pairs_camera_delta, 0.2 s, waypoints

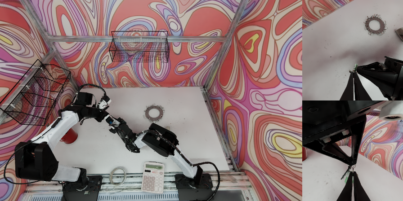R -255 110 865, -64 -60 48, 73 -66 16, 2. L -280 85 846, 38 15 91, 78 48 -41, 1. Camera 873, 0 -63 -77

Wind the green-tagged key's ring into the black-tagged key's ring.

R: position x=-1 y=+0 z=-3 rotation rx=+1.2 ry=-0.7 rz=-0.2 grip=-2 | L: position x=+1 y=+0 z=+0 rotation rx=-0.7 ry=+0.2 rz=+0.5 grip=-1
